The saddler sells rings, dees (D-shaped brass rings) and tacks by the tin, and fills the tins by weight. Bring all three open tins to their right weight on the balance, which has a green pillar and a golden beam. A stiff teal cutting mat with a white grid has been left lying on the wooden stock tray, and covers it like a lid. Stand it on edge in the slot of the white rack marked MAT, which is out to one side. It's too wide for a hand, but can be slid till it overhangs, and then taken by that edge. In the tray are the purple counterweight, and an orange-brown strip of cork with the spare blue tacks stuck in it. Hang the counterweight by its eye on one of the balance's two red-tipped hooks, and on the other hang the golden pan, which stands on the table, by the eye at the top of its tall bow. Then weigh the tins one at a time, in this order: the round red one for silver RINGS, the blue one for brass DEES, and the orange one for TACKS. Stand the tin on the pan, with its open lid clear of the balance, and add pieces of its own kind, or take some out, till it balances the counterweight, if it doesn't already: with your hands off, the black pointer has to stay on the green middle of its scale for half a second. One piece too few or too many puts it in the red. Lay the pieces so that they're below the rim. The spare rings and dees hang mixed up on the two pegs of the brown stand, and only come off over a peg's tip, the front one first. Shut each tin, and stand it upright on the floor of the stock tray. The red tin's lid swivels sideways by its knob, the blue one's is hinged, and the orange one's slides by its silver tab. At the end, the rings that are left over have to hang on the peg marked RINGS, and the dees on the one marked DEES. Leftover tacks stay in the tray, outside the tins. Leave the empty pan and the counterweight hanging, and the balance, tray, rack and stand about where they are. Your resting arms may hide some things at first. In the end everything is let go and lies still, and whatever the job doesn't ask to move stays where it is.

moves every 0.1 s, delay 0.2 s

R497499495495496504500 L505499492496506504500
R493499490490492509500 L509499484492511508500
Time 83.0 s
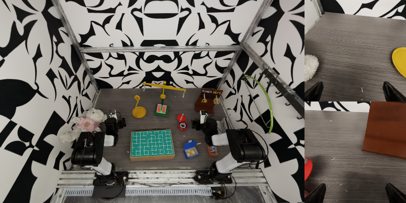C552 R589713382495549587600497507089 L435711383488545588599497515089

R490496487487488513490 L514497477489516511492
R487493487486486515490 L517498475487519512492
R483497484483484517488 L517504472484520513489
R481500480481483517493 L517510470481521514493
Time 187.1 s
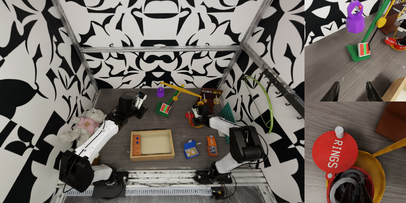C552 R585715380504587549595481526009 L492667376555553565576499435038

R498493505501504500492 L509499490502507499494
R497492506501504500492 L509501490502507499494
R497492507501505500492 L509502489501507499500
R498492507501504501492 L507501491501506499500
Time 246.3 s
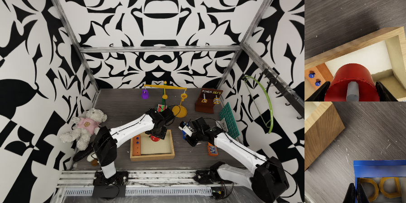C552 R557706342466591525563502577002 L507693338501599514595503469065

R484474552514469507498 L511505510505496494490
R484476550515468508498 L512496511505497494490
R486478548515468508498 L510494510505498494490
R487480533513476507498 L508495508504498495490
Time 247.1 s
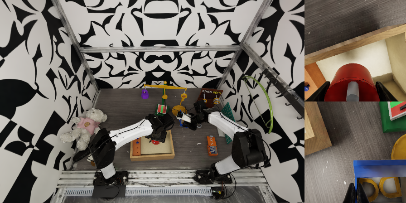C552 R555702364451586515524496597002 L509697338505598517596500473065

R490484521509490505498 L502496502
R490485519507493505498 L501496501
R491487520506495505498 L501497501
R491487521506496505498 L501497501
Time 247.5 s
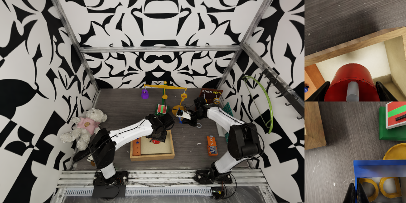C552 R555702370449585514515493599002 L509697339505598518596500473065

R492487520505497505498 L501497501
R492486521505497505498 L501497501
R492486522506497505498 L501498501
R492487519505498505498
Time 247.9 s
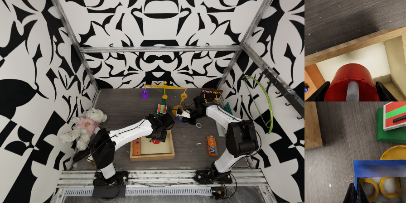C552 R555702372449585513514493599002 L509697339505598518596500473065

R492487515505498505498
R492486513505498505498
R492486512505498505498
R492486512505498505498
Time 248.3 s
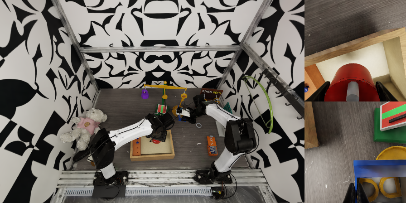C552 R555703374449585513514493599002 L510696339506598518596499473065

R492486512505498505498
R493488511505498504498
R495492507504498503498
R497497504502499502498
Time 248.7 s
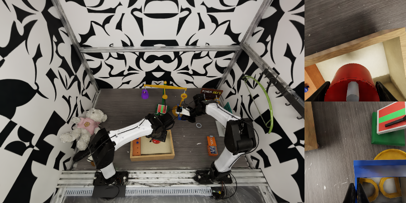C552 R554700376446583515513491599002 L510696339506598518596499473065

R499499503
R500500502
R500499502
hold
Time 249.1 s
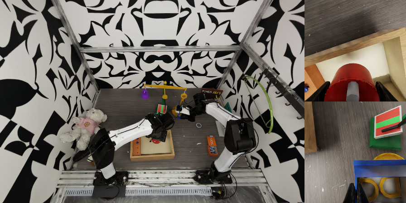C552 R553699377444582515512490599002 L510696339506598518596499473065

hold
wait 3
R500501509 L500509502
R500503517 L501519504
R500507523 L501528505
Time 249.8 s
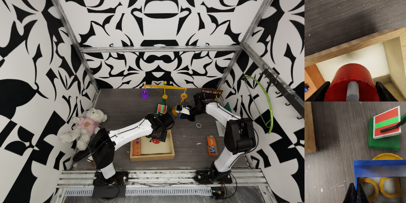C552 R553699377444582516512489599002 L510696339506598518596499474065

R501511521 L500536504
R501510512 L500531502
R500510509 L501530501
R500509508500499501498 L501530500
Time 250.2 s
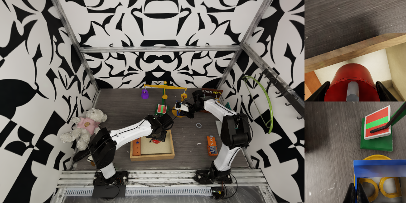C552 R553702385445582516513489599002 L510702341507598520597498475065

R500509509 L500532499498501502490
R500507506 L499529498497501503490
R500507504 L499527498497501503490
R499506503 L499525498498501503490
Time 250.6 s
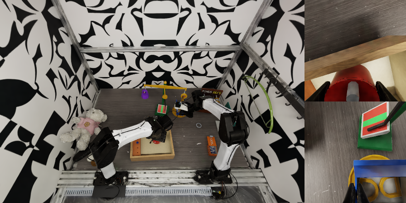C552 R553704388444581516512489599002 L510706342508598521597497475065

R499508503 L498526497497501503490
R500508502 L497526496497501503490
R500509501 L497526496497501503490
R500509500 L497526496497501503490
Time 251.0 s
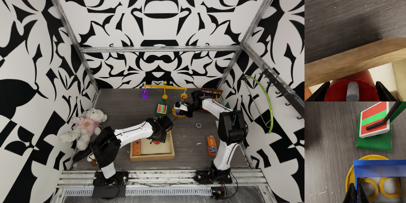C552 R553705389444581516512488599002 L511708342508597521597497475065

R500508499 L497523496497501503490
R500507498 L497521496497501503490
R501507497499500500514 L496518495497501503514
R501507496499500500514 L496518495497501503513
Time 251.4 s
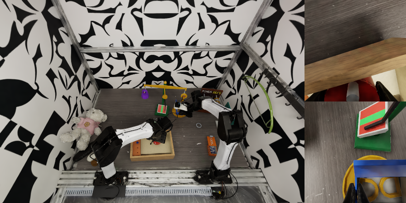C552 R553706390444581517512487598002 L511710342509597521597497475065

R501507495498500500511 L496518495497501504510
R502509492496501499500 L494518494496501504500
R503510491496501499500 L494518493496501505500
R503509492496501499500 L495514494496501504500
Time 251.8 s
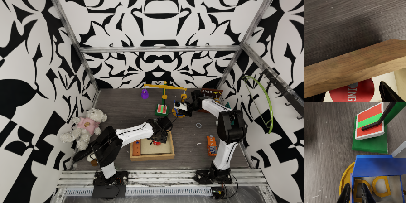C552 R552706390443580519512485598015 L511712342508597521597497475077

R502506494497501499500 L497507496498501502500
R502502498 L499502497
R501502498 L500500498
R501502498
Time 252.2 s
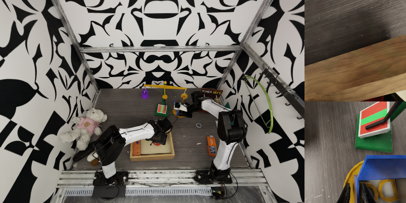C552 R552707389443580517512487598015 L509714341505598519597500474077

R501502499 L501499499
R501501499 L501499499
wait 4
R504490499 L500488500
R506479498 L500478500
R509468494 L500463500
R511455491 L501451501
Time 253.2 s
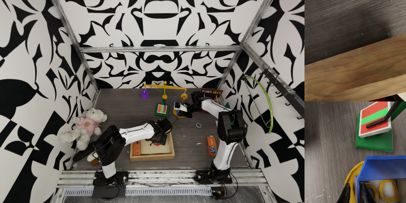C552 R553708388443581516512490599015 L509714341505598518597500474077

R513453485504507499505 L492447497503506497500
R514458478505514497505 L482450492505513496500
R516470476503520497509 L471457493506519497500
R519480479500524497507 L465464499507522497500
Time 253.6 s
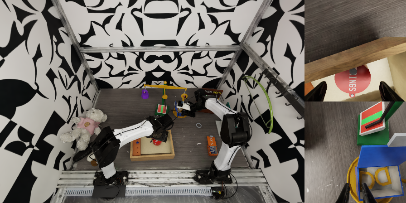C552 R557697384445581520518489598019 L510700341510597521595497469077

R521486489500526498511 L465472507507523498500
R523488494500527499508 L467476511508525498500
R524487499500527500511 L470477512509527498500
R525486503501528500507 L472476512509528497500
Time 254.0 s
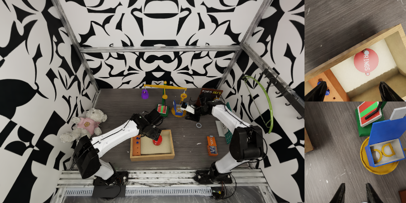C552 R563694375454584528540491591032 L498689344519595526588496452077

R524485508501527500510 L474475511510529497500
R525486510501527500507 L475475511510529496500
R525486513500527500510 L485482504507523497500
R525486514500528500507 L496488499505517498500
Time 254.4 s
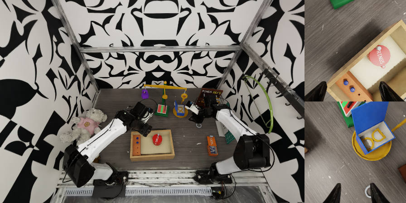C552 R570692374463586537563494577045 L487682349528591529575498434077

R525485516501528501510 L505492496503511498500
R525482517501528501507 L506493497502507498500
R525479519502528500500 L504493498501504498500
R525477520502527500500 L504493498501503498500
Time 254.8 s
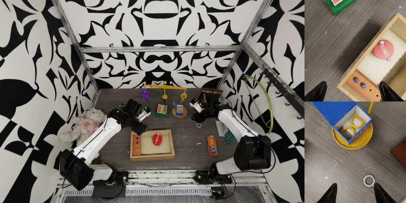C552 R578692376474588540582498558057 L485681350531591528567500426077

R525481519501527500500 L503493499
R526485517500528500500 L503493501
R526490516498528500500 L502494501
R525490516498528500500 L501496501
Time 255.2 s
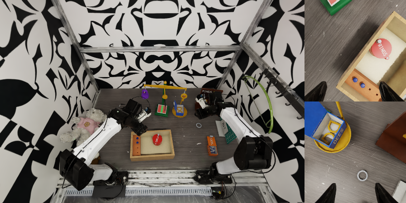C552 R585687380485588545594498534057 L486680349533590527565499424077

R525490518499528500500
R525490518499528499500
R523492521499528499500
R521493523500526499500
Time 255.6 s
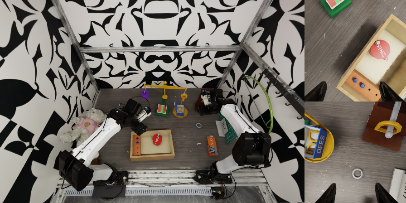C552 R591687383496590543600500508057 L486679349534590528565499424077

R517494520501521499500
R513495518501514499500
R510494517502508499500
R508494518503504498500
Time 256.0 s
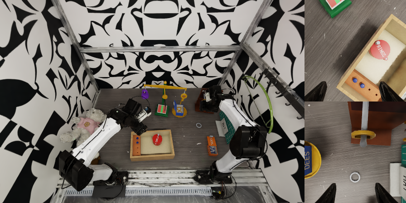C552 R595688388505592540599500487057 L486679349534590528565499424077

R506494517503502498500
R505494517504501498500
R505493518504501498500
R505494518504501498500
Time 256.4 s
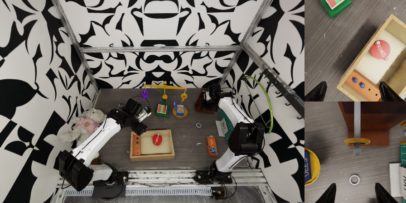C552 R596689391506592539599500485057 L486679349534590528565499424077

R505492518504501498500
R504492515504501498500
R504491512504501498500
R504491510504501498500
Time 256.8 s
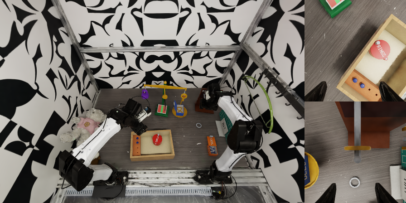C552 R597689393506592538599500484057 L486679349534590528565499424077

R504491510504500498500
R504491510504500498500
R504493509504500498500
R502496507503500499500
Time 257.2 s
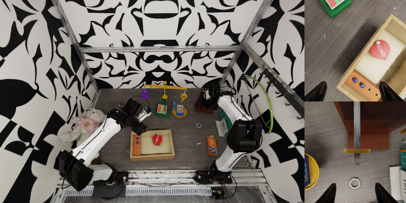C552 R597688394507591540599500484057 L486679349534590528565499424077

R501499504
R500499503
R500499502
hold
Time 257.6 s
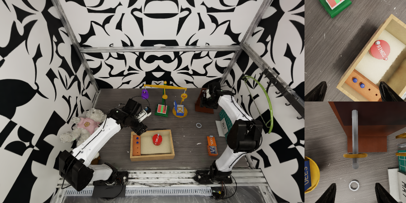C552 R598687395508591541599499483057 L486679349534590528565499424077

hold
hold
hold
hold
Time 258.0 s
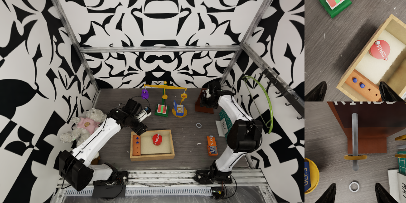C552 R598687396508590542599499483057 L486679349534590528565499424077

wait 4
R501504508
R502508515
R502507516
R501505517
R501500516
R501498517
R501499513
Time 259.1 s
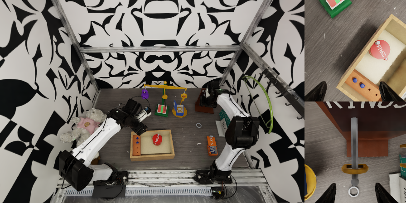C552 R599690400508591541599499483057 L486679349534590528565499424077

R500501510
R500500510
R500500511500500500500
R500500510
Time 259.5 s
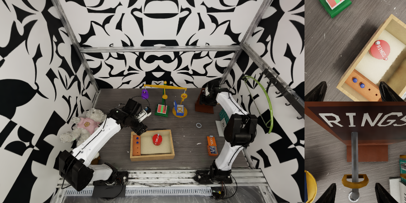C552 R599690404508591542599499483057 L486679349534590528565499424077

R500500507
R500501506
R500501503
hold
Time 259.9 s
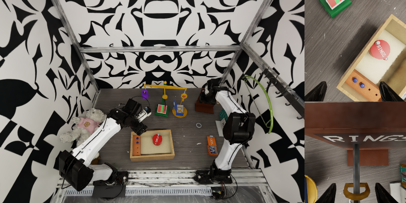C552 R599690407508590543599499483057 L486679349534590528565499424077

R500502498
R500502498
R500501499
R500501499
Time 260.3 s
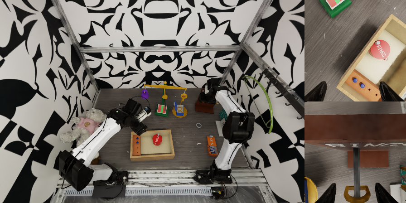C552 R599690408508590543599499483057 L486679349534590528565499424077

R500501499499500500471
R500501499499500500471
R499501499500500500484
R499500500500500500493
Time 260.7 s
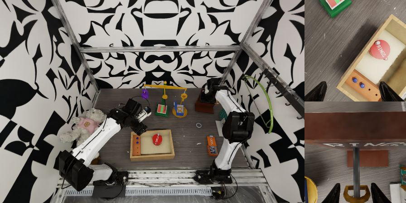C552 R599690407508590542599499483035 L486679349534590528565499424077

R499500500500500500493
R499500500500500500493
R500500500
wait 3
R499496499
R499492498
R499488496
R498485495
R497485492
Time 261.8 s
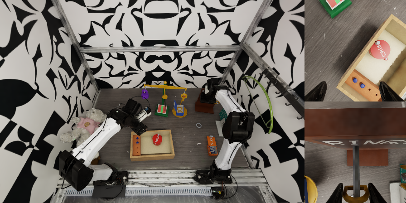C552 R599690407508591541599499483035 L486679349534590528565499424077

R496485489
R495485483
R494485477503500500490
R491486474508495502490
